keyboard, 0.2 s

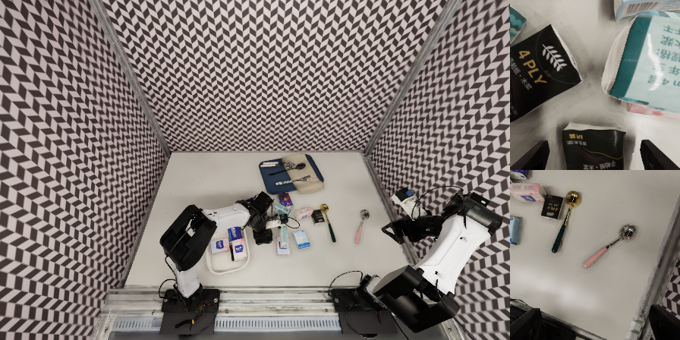R 463 652 298, -20 88 44, 92 2 38, 89. L 45 862 360, 38 92 5, 15 -1 -99, 75. Camera 885, -1 77 63, 100 1 0

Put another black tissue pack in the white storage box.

L> x1
